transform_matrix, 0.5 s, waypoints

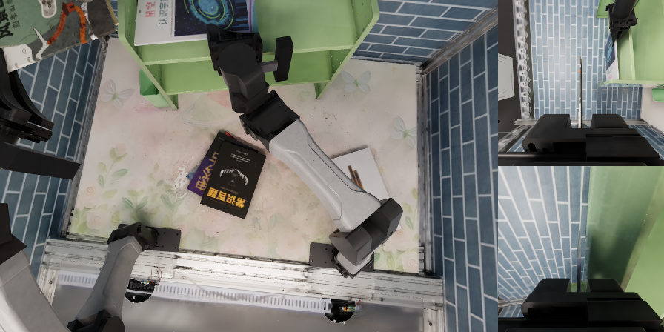R 487 114 324, 95 27 -16, -15 -5 -99, 3. L 305 360 466, 96 -26 -2, -2 -1 -100, 6. Camera 144 1 756, 15 1 -99, 9 -100 0
right matrix: 0.274 -0.151 0.950 0.487 -0.962 -0.047 0.270 0.114 0.004 -0.987 -0.158 0.324; gripper: 0.003
left matrix: -0.264 -0.020 0.964 0.305 -0.964 -0.013 -0.265 0.360 0.018 -1.000 -0.016 0.466; gripper: 0.006

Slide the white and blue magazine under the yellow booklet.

right matrix: 0.266 -0.283 0.922 0.487 -0.964 -0.065 0.258 0.114 -0.013 -0.957 -0.290 0.304; gripper: 0.015
left matrix: -0.263 -0.024 0.965 0.304 -0.965 -0.009 -0.263 0.360 0.015 -1.000 -0.021 0.465; gripper: 0.000
